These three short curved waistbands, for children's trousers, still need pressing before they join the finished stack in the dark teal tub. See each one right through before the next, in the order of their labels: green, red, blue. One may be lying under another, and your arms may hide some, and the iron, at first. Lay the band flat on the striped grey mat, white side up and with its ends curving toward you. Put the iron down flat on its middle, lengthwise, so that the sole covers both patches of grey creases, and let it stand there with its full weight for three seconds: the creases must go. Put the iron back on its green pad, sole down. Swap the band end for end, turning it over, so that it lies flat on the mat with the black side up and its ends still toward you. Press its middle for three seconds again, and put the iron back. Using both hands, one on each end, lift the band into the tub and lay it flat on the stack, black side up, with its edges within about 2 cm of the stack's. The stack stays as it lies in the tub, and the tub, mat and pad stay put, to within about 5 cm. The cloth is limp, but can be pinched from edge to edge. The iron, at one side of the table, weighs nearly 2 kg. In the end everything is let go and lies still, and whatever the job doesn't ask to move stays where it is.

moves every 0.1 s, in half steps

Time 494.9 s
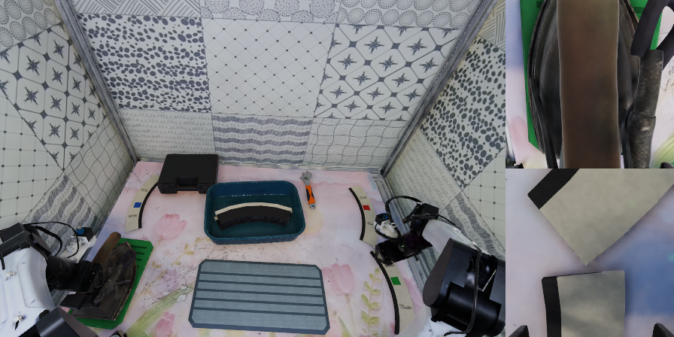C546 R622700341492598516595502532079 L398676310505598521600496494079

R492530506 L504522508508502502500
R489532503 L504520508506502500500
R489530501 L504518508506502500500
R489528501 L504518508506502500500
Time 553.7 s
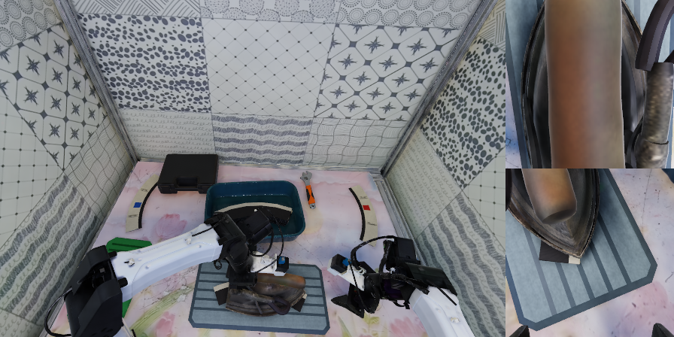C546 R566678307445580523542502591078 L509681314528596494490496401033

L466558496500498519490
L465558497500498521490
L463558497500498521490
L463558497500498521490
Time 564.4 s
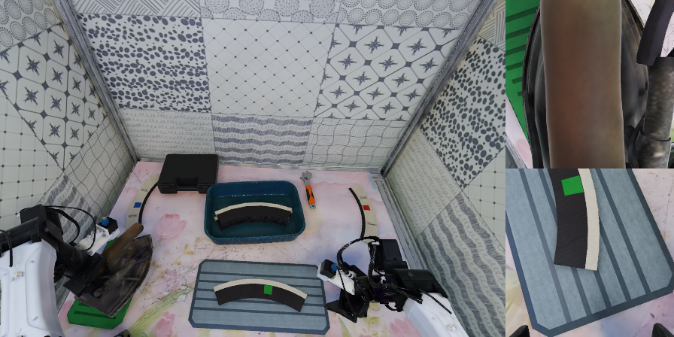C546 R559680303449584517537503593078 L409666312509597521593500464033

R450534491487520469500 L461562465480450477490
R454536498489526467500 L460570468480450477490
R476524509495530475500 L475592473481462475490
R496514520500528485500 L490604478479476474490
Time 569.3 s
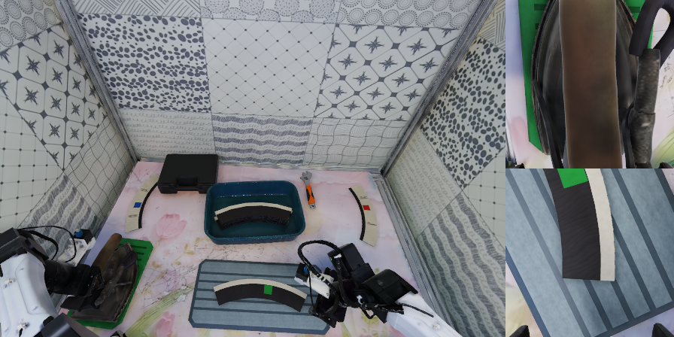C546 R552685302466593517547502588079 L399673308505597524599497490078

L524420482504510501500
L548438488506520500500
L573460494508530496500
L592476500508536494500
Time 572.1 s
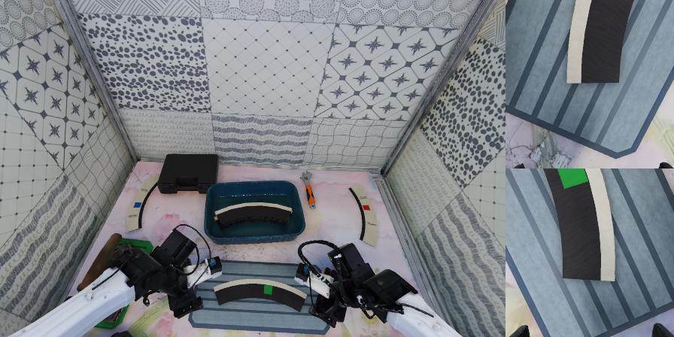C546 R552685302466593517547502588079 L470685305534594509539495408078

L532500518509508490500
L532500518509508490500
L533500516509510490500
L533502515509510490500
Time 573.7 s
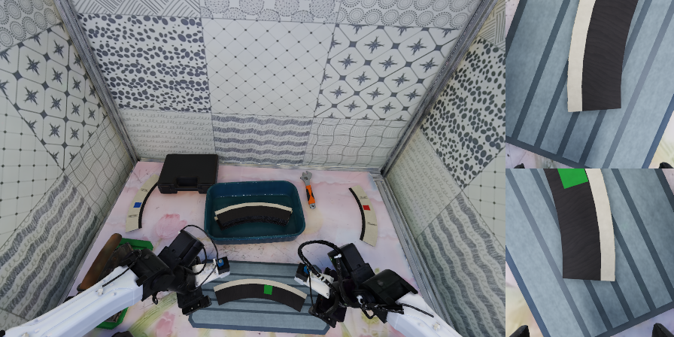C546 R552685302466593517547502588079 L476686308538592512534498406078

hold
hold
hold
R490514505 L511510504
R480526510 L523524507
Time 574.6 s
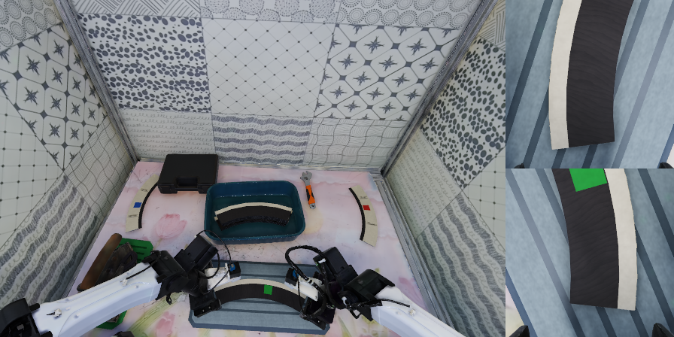C546 R547694301466593511544505590079 L483693308538592508529496404078

R470526535510506503500 L523534520504492499500
R470534528508504500500 L522542515504494501500
R480524523506506500500 L511534512503494503500
R487520523508506500500 L503530511503492503500
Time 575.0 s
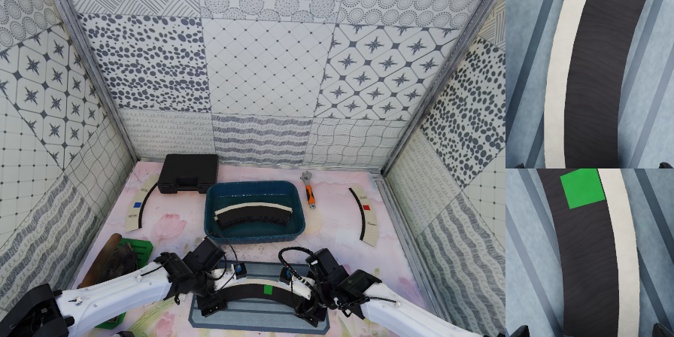C546 R543698304465593513544504590079 L487698309540591508529496404078

R492518520506506500500 L499526510504492501500
R493524515505506497500 L495532509503492503500
R495524511503504497500 L492532504503494505500
R495522511504504499500 L494530506503494505500
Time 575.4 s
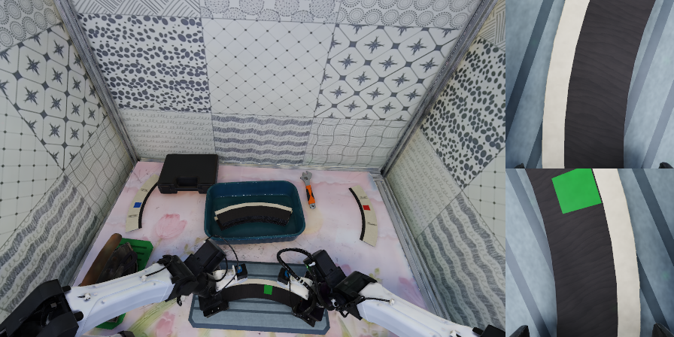C546 R542701305465593514545504589079 L488701310540591509529497404078

R496520513504504499500 L494528506503494505500
R496522511504504499500 L492528506501494504500
R496516511504504499500 L491524503501494504500
R497510510504504499500 L491518503501494504500
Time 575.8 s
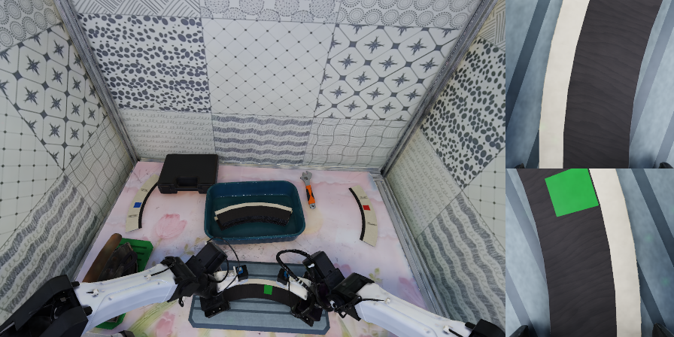C546 R542703306464592515545503589079 L488703310540591510529497404078

R500510506 L491514503501494504500
R501510504 L489512503501494504500
R501510503499504496500 L489514503501494504500
R501510503499504496500 L487514500500494506500
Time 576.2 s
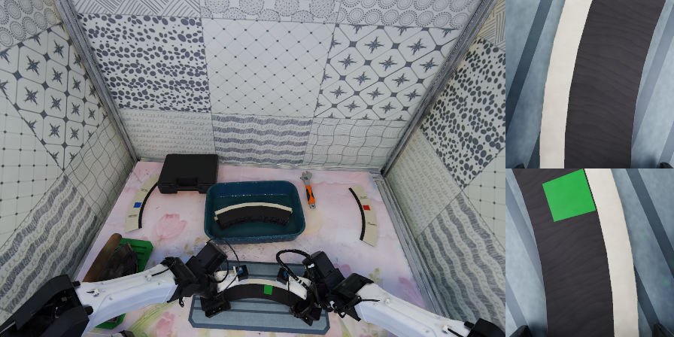C546 R541703306464592517545502589079 L488704310540591510530497405078

R504510501499504496500 L489512501500494506500
R504510499 L493506502
R505510497 L494506500
R505508497 L494506498
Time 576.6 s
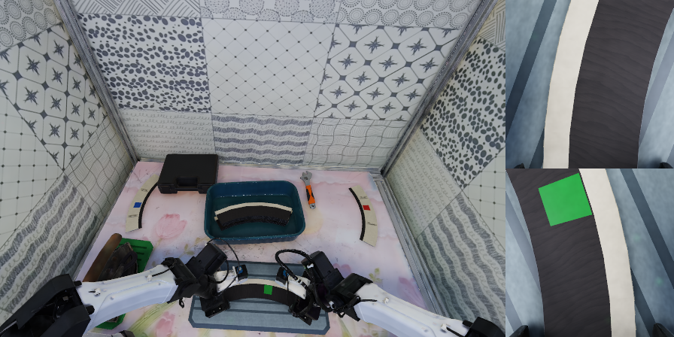C546 R541703307464592517546501589079 L488704311539591512532498405078

R506508495 L495504496
R506508495 L495504496
R508508496 L495504496
R508508496 L495504496
R508508496 L495504496
R506508495 L495504496
R508508496 L495504496
R508508496 L495504494
R506508495 L497508495
R506508495 L497514495
R508508496 L497514497
R508508496 L495514496
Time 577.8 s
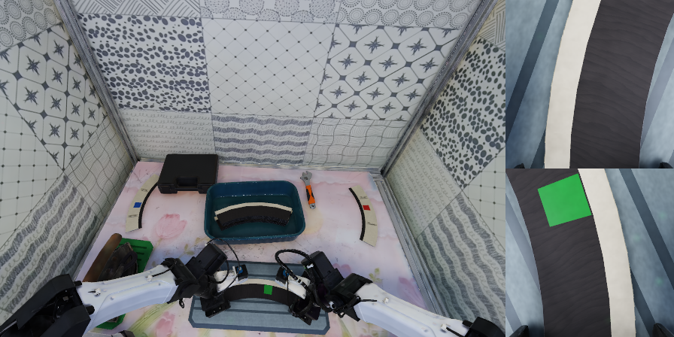C546 R541703307464592518546501589079 L488705311539591512532499405078

R506508495 L495514496
R506508495 L495514494
R506508495 L495514494
R508508496 L494514494
R508508496 L494514494
R506508495 L494514494
R506508495 L496514492
R508508496 L494512492
R508508496 L494514492
R506508495 L494514494
R506508495 L494514494
R508506496497500497492 L494508494497502503492
R508502496497500497492 L494504494497502503492
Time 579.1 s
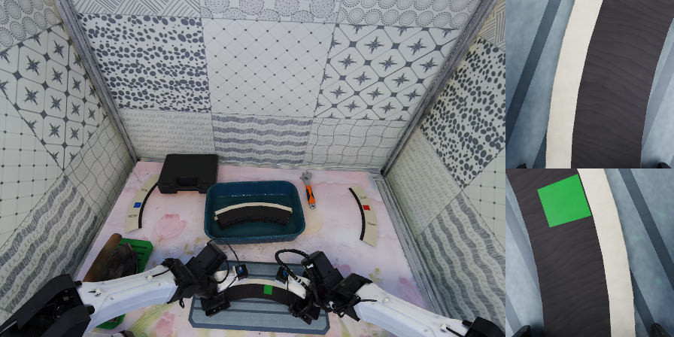C546 R541703307464592518546501589076 L488705311540591513532499405075

R508498494497500495484 L494504492497502503484
R508498494497500495484 L496504492497502503484
R508498494497500495484 L495504494497502503484
R506498495497500497484 L495504494497502503484
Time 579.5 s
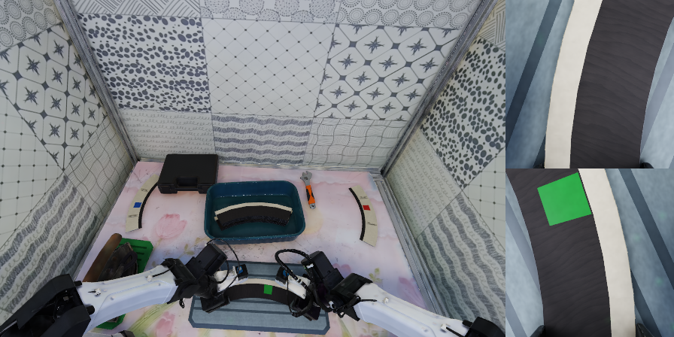C546 R541703307464592518546501589056 L488705311540591513532499405056

R506474495497500497484 L495478494497502503484
R504450495497500497484 L497454495497502503484
R500414500499500497492 L499420496497502503492
R500392500501500498492 L500390500502502501492
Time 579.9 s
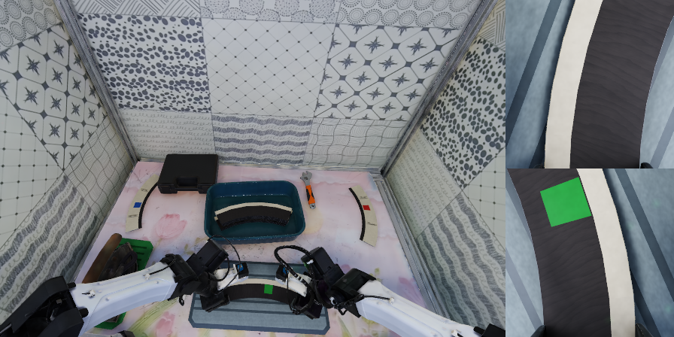C546 R541697307466593516546502589055 L488699310539592510533496406055

R500416500502502501492 L500410500504502499492
R501450498 L499444497
R501480498 L499472497
R500486500 L502478501
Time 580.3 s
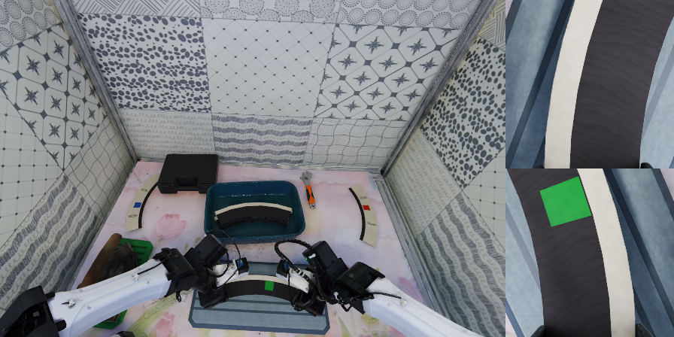C546 R541690306467593516546502589055 L488693310539592510533496406055

R499486504 L501478504
R499486504 L501478504
R498486506 L501478504
R500488506 L503482505
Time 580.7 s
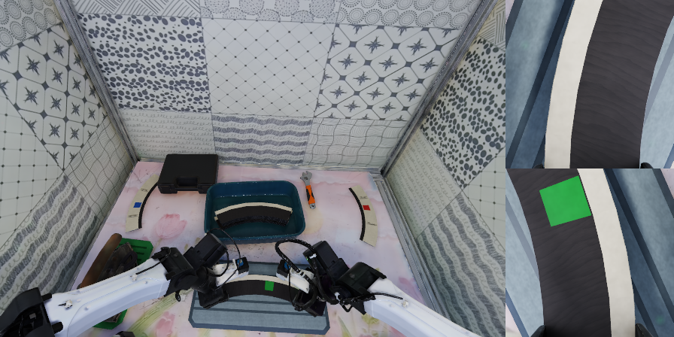C546 R541689306466593515546503589055 L488692310539592510532496405055

R500490506 L503488505
R500494506 L503494505
R499498504 L503496505
R499498504 L503498505
R499498504 L503498503
R499498504 L503498503
R499498504 L503498503
R497498503
R497498503
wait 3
R496472520 L501474517
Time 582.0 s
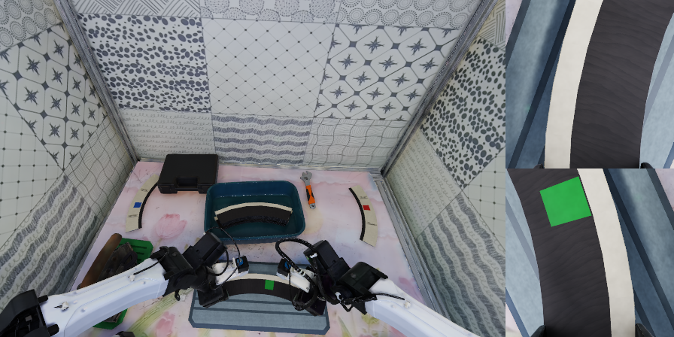C546 R541688306466593516546502589055 L488690310539591511532498405055

R494444538 L500448534
R494434559 L499438550
R494446565 L497450556
R496472568492498500490 L495478557489498503490
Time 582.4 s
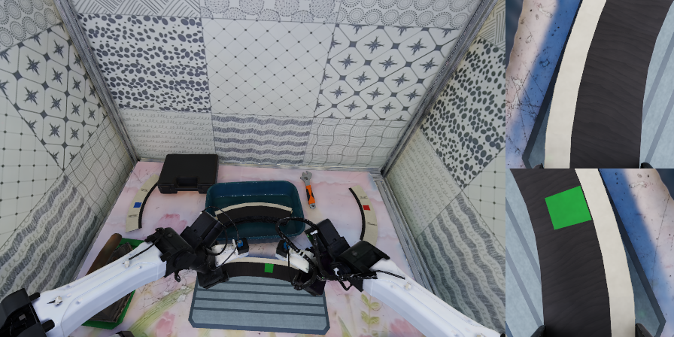C546 R540678315467592520545497589055 L488680319539591516532503405055

R492488571491496501490 L497494558487496502490
R491498577491494503490 L497504562487496500490
R490502579492494506490 L499508563488496498490
R489504581494494506490 L501510565489496496490
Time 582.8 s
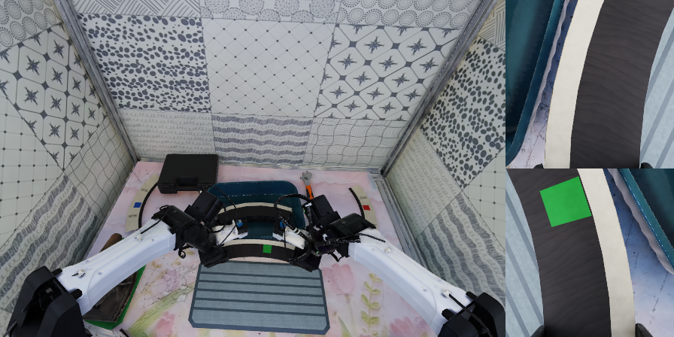C546 R540676329468593517544498590055 L487677332537591516535502406055

R489504581496494507490 L500512567490496497490
R489504581496492507490 L500512567490496497490
R489506581494492506490 L501512570490496497490
R489506581494494506490 L501512570491496495490
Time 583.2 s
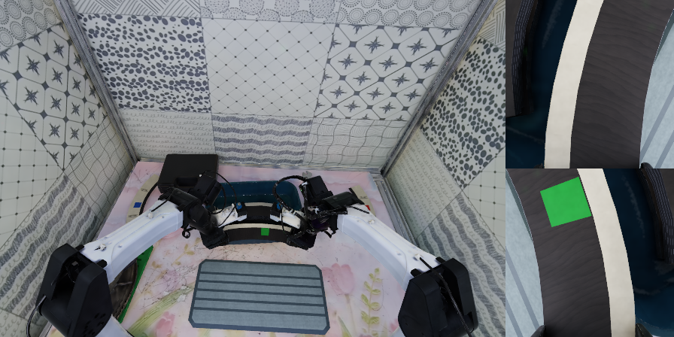C546 R539676346467593517540498591055 L486677347536592517538503408055

R490508579492494506490 L502514568489496495490
R489510576491494508490 L502514568489496495490
R491510577491494508490 L504514568489496495490
R491512575491494508490 L504516568489496495490
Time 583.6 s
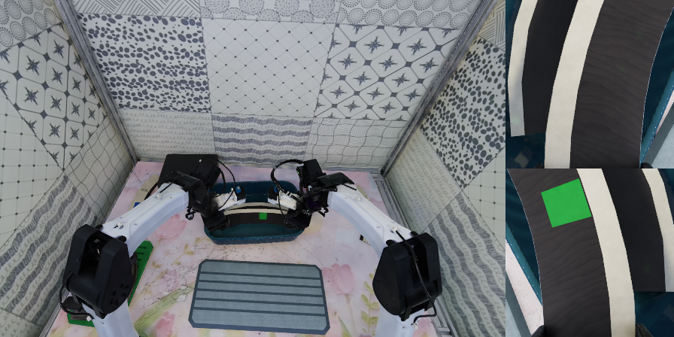C546 R538676361467593517538497593055 L485677360535592519541503409055

R491514575489494507490 L504518566487494494490
R490522572489492507490 L503530564487494494490
R491532568487492507490 L504540562487494494490
R493534536486494506490 L506538533485496493490
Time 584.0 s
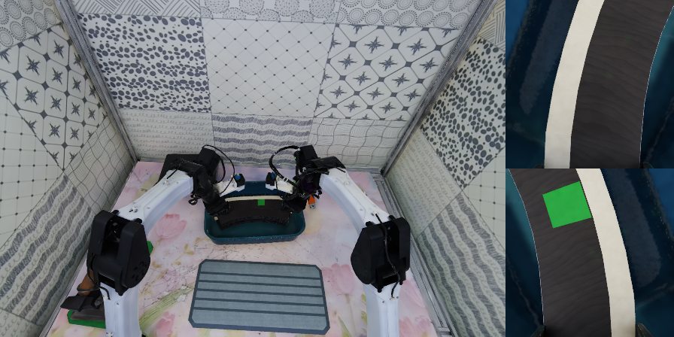C546 R537677376466593517534496594055 L484678373535591521544504410055

R495550517486496506490 L507552517487498494490
R497558503486498506490 L508560502487500494490
R498562508489500507490 L507566504489500495490
R498564508491500508490 L505572504489500495490
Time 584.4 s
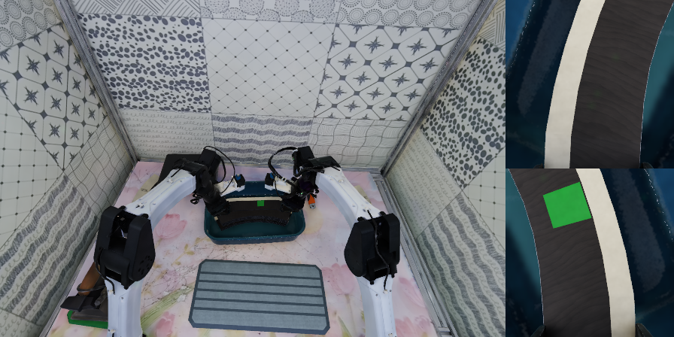C546 R536681378466593514534499594055 L484682375535592519544502410055

R498560506493500508490 L504568501489500495490
R497558501494500506490 L505562497491500495490
R498554499492500506490 L505554497493500496490
R498550499492500506490 L506552495493500496490
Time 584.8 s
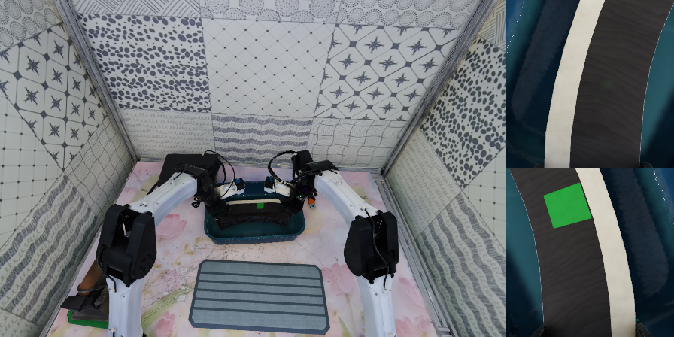C546 R536686379466593514533499594055 L484687376535592519544502410055

R498548499494500506490 L506552495491500495490
R499550496492500506490 L504552495491500495490
R501550496492500506490 L504552493491500495490
R501542496492500506490 L504546495491500495490
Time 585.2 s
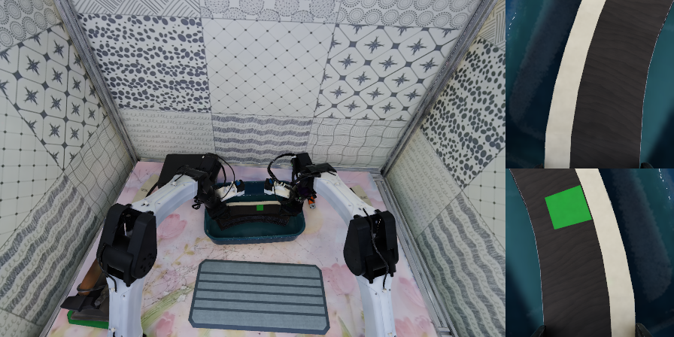C546 R536689379465593514533499594055 L484690376535592519544502410055

R501538496492500506490 L504540493491500495490
R502536494492500506490 L504538493490500497490
R500536494492500506490 L503538490489500496490
R500536492490502505490 L503538490489500496490
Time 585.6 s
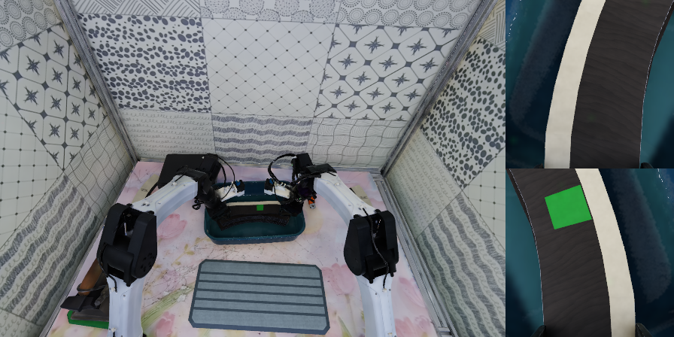C546 R536689379465593514533498594055 L484690376535591520544502410055

R500534494492500504490 L503536490489500496490
R500528494492500504490 L503530490491500495490
R498520493492500504490 L505520491493500496490
R497508495 L506508494
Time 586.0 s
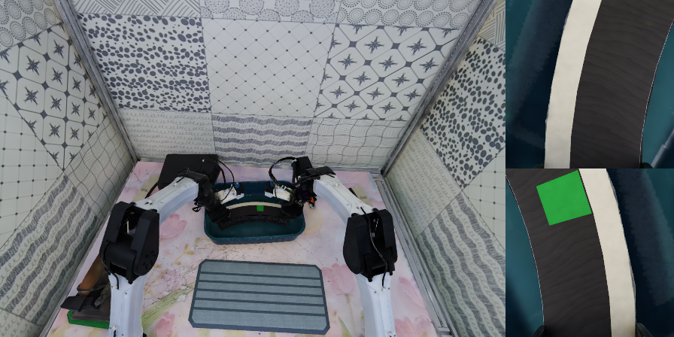C546 R537693379464593511534502594055 L484695376536592517545499411055

R497500497 L506502495
R497498497 L506502495
R497500497 L503502497
R497498497 L503502497
R497500497 L501502496
R497498497 L501502496
R497500497
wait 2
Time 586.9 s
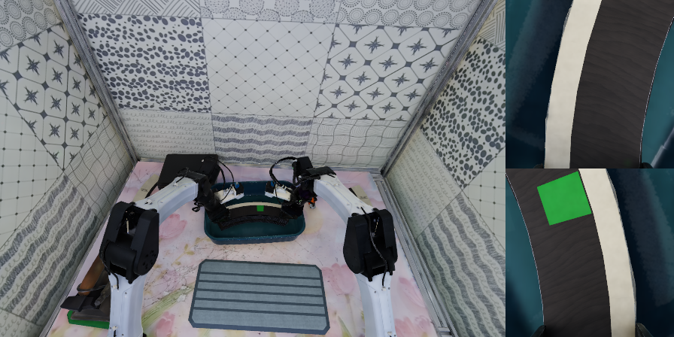C546 R537693379463592511534503594055 L484695375537592516545498410055

R500500500500500500525 L501502498500500500524
R500500500500500500525 L501502498500500500524
R500500500501500498517 L500500500500500500517
L500492508
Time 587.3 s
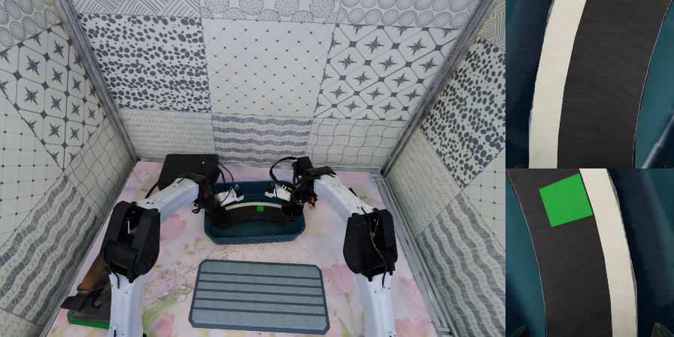C546 R537693378463592510534503594078 L484697374537592513544495410078

L501488511
L501486511
L501488511
L499488510
R502466501 L499456510
R502434501 L499424510
R518412495503510499500 L484400497504494501500
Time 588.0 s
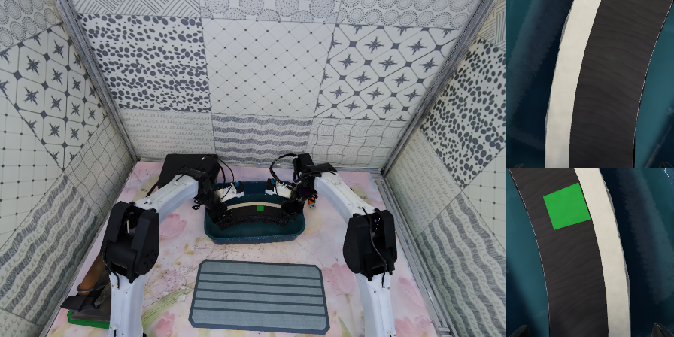C546 R537688380463592511534502594078 L484691376538591515544497410078

R534410485502520501500 L465396477501488504500
R556434467500536500500 L443414453496482505500
R572436464504546499500 L431424445496476505500
R585438470510554501500 L421438446496472505500
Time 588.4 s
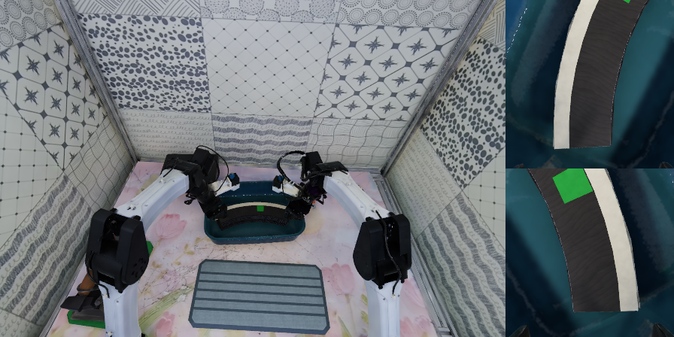C546 R544683373466593512547506588078 L479678371537591517549497413078

R584440485516554501500 L415456444494470506500
R581452490518554502500 L419464445494472506500
R578462491518552502500 L419468443494472506500
R574468492518554502500 L419466443494472506500
